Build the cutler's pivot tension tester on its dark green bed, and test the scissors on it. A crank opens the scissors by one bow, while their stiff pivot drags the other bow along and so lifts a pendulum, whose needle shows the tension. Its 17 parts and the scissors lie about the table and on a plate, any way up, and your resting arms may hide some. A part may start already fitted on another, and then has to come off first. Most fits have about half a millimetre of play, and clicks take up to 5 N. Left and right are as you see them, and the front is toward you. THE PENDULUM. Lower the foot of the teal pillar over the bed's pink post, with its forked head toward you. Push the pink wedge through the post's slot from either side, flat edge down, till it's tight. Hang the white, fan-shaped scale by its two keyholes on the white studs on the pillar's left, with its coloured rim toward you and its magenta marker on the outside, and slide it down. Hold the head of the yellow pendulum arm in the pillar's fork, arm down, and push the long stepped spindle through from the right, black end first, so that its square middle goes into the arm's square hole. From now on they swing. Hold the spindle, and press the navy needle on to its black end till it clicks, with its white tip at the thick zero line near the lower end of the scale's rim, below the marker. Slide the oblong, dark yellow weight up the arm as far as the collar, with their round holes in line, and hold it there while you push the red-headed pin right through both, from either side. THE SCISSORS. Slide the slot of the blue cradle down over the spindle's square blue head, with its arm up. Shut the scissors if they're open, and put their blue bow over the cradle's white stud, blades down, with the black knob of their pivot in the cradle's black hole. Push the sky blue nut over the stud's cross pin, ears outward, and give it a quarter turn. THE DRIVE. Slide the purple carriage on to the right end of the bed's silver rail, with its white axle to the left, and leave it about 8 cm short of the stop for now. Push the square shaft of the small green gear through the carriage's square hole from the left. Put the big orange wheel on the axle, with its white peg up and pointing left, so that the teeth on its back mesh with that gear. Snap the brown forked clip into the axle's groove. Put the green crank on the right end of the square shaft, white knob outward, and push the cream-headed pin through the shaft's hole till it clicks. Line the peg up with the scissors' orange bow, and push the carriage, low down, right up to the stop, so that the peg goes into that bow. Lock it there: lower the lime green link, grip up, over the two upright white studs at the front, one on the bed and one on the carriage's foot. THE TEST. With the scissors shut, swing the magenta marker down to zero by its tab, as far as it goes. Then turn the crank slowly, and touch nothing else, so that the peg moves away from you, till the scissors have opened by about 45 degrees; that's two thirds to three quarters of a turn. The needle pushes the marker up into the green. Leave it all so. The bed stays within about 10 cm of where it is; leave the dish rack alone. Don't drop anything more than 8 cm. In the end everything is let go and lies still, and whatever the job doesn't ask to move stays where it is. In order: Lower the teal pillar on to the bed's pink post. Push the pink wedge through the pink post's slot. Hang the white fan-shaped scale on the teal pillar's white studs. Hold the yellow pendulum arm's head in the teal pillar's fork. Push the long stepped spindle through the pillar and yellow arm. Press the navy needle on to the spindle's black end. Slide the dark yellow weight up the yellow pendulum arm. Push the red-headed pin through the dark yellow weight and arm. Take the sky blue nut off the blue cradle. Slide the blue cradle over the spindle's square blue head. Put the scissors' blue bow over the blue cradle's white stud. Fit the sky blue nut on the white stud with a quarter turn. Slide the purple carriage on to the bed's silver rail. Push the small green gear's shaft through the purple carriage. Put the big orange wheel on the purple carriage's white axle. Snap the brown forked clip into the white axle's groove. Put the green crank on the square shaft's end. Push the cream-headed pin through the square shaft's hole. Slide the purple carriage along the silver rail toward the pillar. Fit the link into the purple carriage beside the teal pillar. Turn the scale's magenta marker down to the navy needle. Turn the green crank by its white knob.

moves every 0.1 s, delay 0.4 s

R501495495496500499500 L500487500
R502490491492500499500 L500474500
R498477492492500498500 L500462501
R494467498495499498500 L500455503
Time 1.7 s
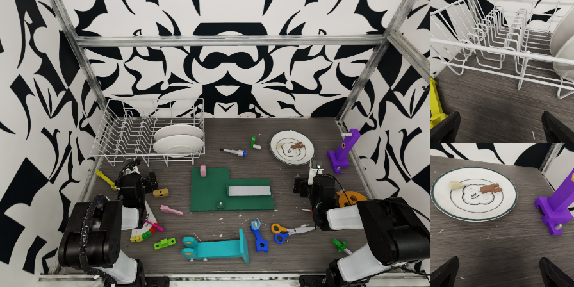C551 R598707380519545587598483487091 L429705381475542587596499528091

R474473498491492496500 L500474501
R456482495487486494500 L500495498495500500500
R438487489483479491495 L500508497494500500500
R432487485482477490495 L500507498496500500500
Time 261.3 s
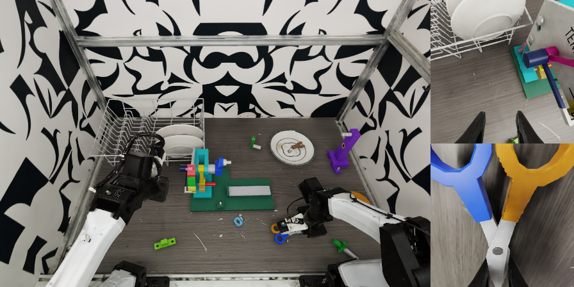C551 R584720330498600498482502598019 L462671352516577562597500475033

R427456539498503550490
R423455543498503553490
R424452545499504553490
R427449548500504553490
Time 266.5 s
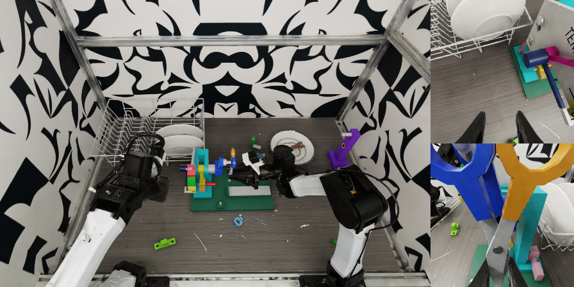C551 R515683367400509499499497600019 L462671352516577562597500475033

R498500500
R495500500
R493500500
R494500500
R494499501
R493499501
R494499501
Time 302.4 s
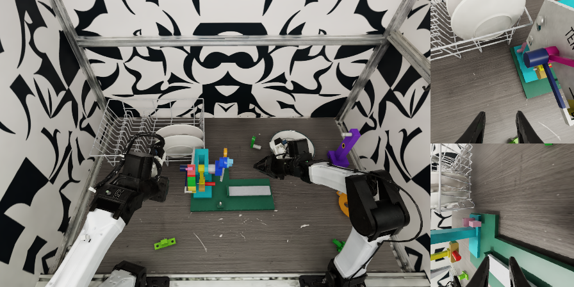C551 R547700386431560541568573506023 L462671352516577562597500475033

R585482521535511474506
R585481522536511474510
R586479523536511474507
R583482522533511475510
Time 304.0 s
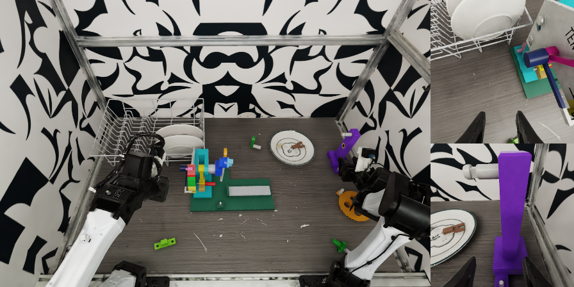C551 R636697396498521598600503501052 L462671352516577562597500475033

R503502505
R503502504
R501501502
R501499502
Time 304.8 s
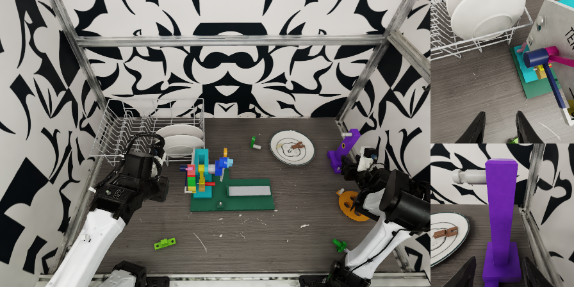C551 R638696397499516599600499501052 L462671352516577562597500475033

R500502500
R500502500
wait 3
R500504503501500501500
R500506506503500501500
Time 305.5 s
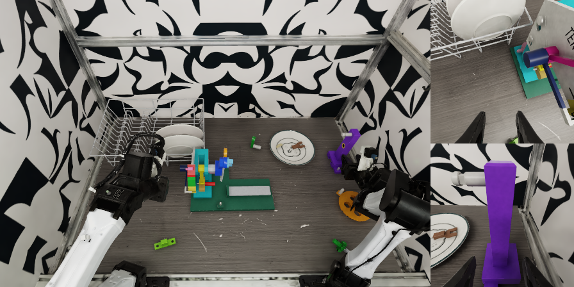C551 R639696398500516599600499501052 L462671352516577562597500475033

R500507506502500501500
R499503504501500500500
R498497508
R498496514
R498498518
R498501518
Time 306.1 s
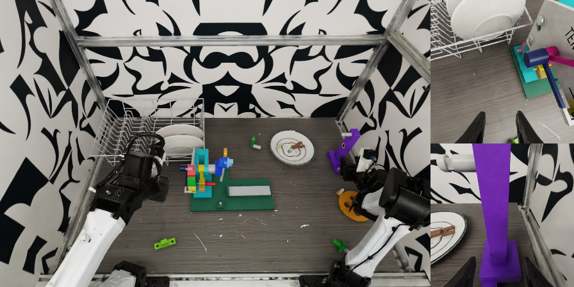C551 R639700398500517599600502500052 L462671352516577562597500475033

R498503517
R498505517
R497506518
R496506518
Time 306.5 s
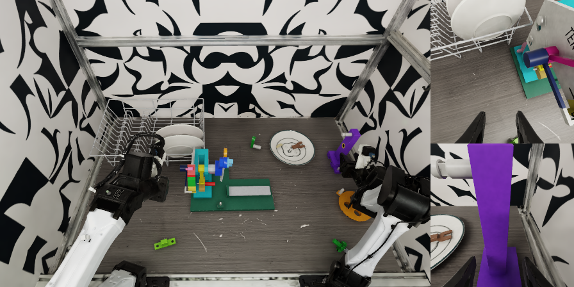C551 R640699403500515599600500500052 L462671352516577562597500475033

R496506512
R497505505
R498506501
R498506500
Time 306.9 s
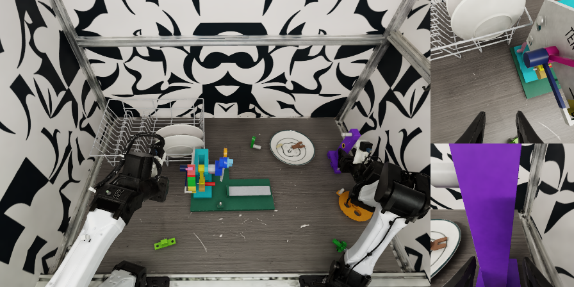C551 R640699409500513599600499500052 L462671352516577562597500475033

R498505500
R498505500
R497504500
R498503500
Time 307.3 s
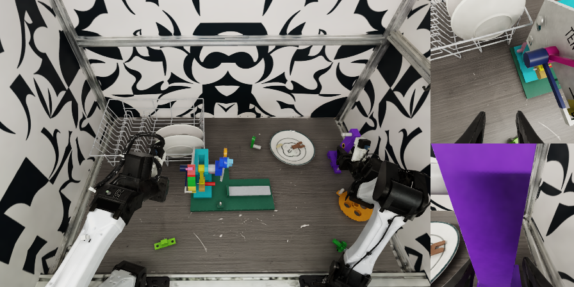C551 R639699411500513599600499500052 L462671352516577562597500475033

R498502500
hold
hold
R500501500500499500460
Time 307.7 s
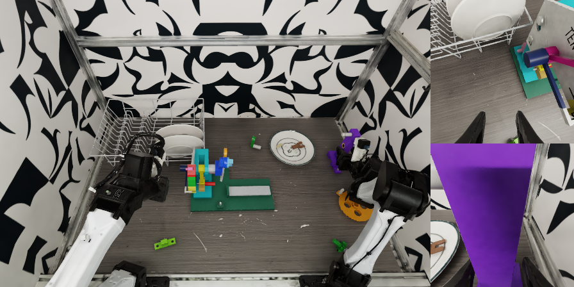C551 R639700411500515599600500500052 L462671352516577562597500475033

R500501500500499500460
R500500500500499500477
R500500500500500500487
R501500500500500500487
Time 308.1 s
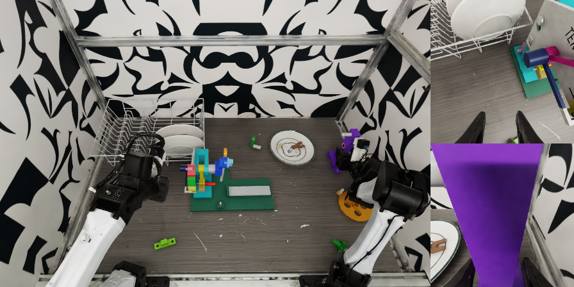C551 R639700411500515599600500500035 L462671352516577562597500475033

R501500500500500500487
hold
hold
hold
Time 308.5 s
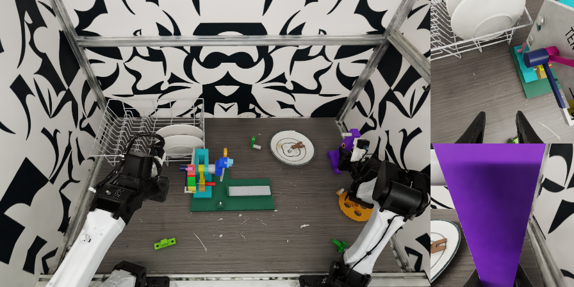C551 R639700411500515599600500500026 L462671352516577562597500475033

hold
R500492499498500501490
R499485498496500502490
R499472498496500502490
R498459497
R493450491501500499490
R488441487506500497490
R478441480511500494490
R470441476515500492490
R463444476517499491490
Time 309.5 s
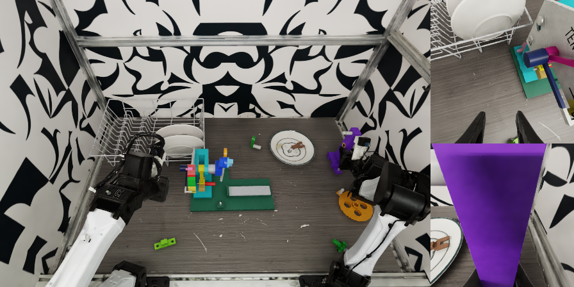C551 R638699410499524597600504500026 L462671352516577562597500475033

R462445478519499491490
R463446480520500492490
R465448481521501492490
R465450481521502493490
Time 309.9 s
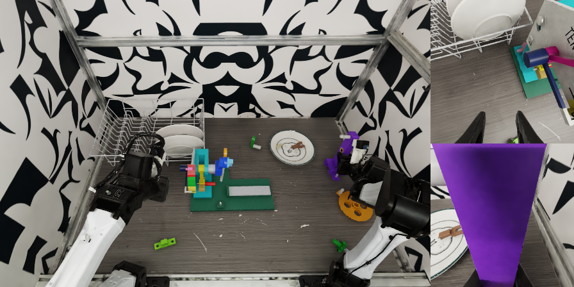C551 R631699401499532595600507498026 L462671352516577562597500475033

R465452481522502494490
R465454481522502495490
R466455481522503496490
R466458481521504498490
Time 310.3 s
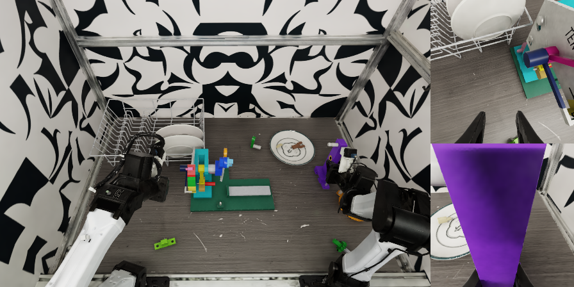C551 R616699391499532595600504500026 L462671352516577562597500475033

R466461481520504499490
R466464482519504500490
R467467482517504501490
R469470484516504502490
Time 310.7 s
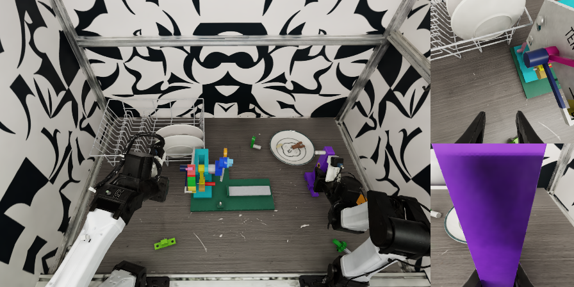C551 R603699383499528596600501501026 L462671352516577562597500475033

R471473485515504502490
R474476487513504503490
R476479489512504503490
R479482491510504503490
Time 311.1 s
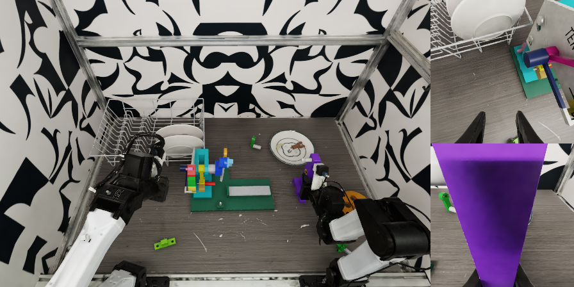C551 R589699376499524597600499501026 L462671352516577562597500475033

R480485492509503503490
R476485494508501503490
R470486496507498504490
R478486499506498504490
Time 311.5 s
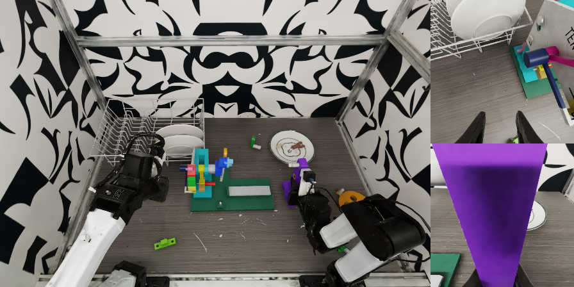C551 R579700373498522598600498502026 L462671352516577562597500475033

R488486500506499504490
R497486501505500503490
R499486501505500503490
R499486501505500503490
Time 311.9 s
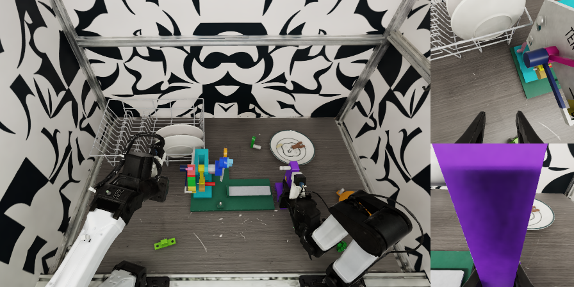C551 R571700371498520598600497503026 L462671352516577562597500475033

R499486501505500503490
R499486501505500503490
R499486501505500503490
R499486501505500503490
R499486501505500503490
R499487501505500503490
R499487501505500503490
R499489501505500502490
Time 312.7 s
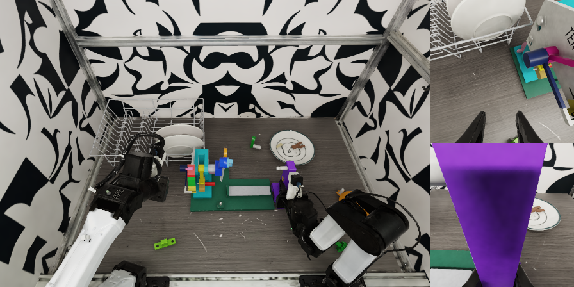C551 R569700371497520598600498504026 L462671352516577562597500475033

R499490501504500502490
R500491501504501502490
R500494501503501501490
R501496501
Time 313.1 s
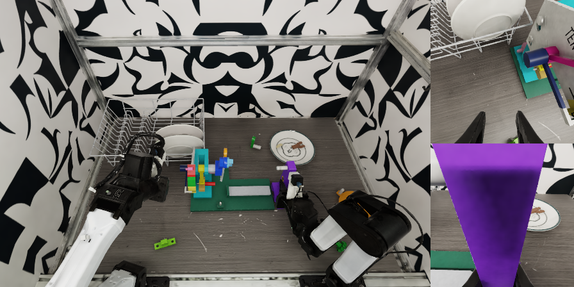C551 R569699370496519598600499504026 L462671352516577562597500475033

R501498501
R502501500
R501503500
R501503500
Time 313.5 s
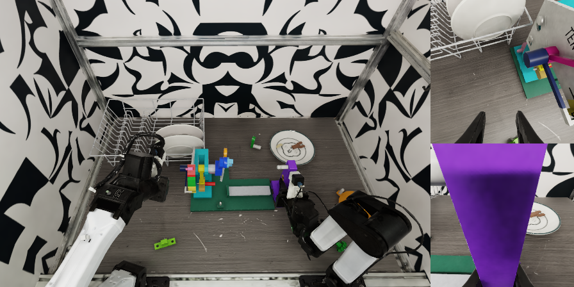C551 R569696371496515599600500504026 L462671352516577562597500475033

R500503500
R500503500
R500503500
R497502500
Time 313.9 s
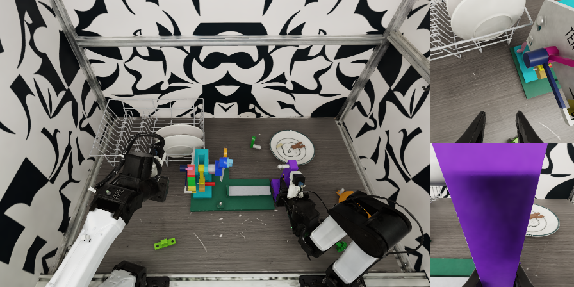C551 R569696371497514599600501503026 L462671352516577562597500475033

R494502499498500499490
R492502500
R492502501
R495500502
R497499503
R498499503
R499499503
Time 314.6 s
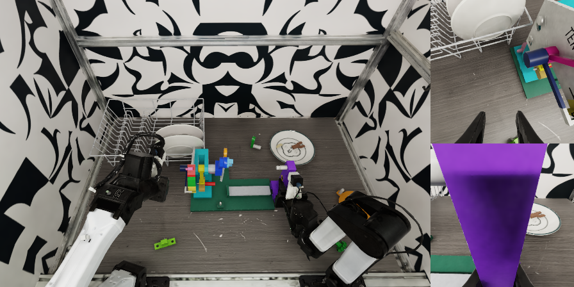C551 R568696370496515599600500504026 L462671352516577562597500475033

R498499503
R498499503
R499499502
hold
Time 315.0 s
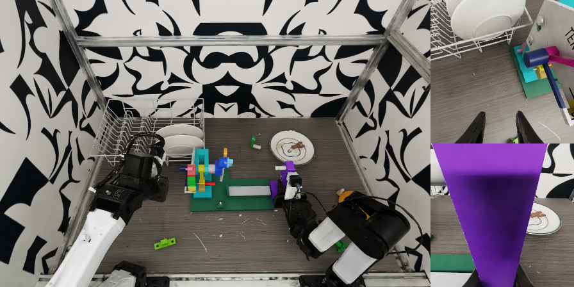C551 R567696370497515599600499504026 L462671352516577562597500475033

hold
hold
hold
R498499500
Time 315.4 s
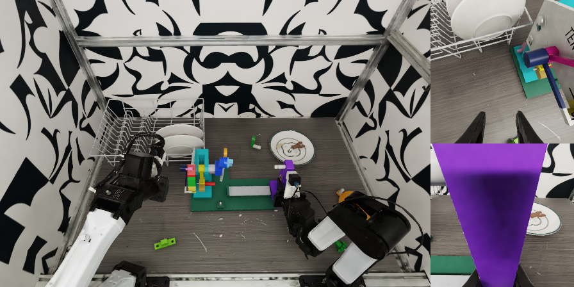C551 R567696371497516599600499503026 L462671352516577562597500475033

R496499500
R494499500
R492499500
R493499500
R493500500
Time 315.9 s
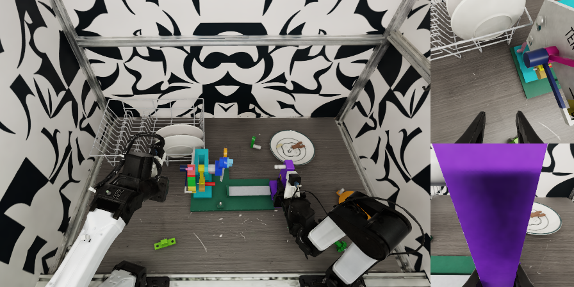C551 R567696371497516599600499503026 L462671352516577562597500475033

R491500500
R489500500
R488500500
R485500500500498502490
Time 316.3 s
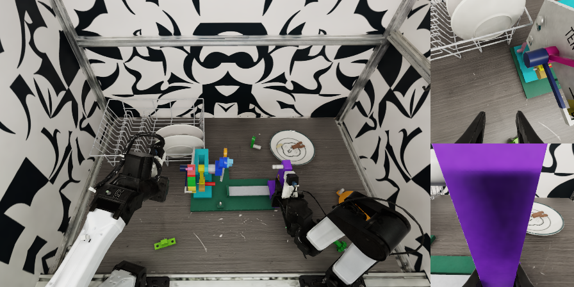C551 R565696370497516599600499503026 L462671352516577562597500475033

R483500500500497503490
R483500500500497503490
R482500500501496503490
R480500500501496504490
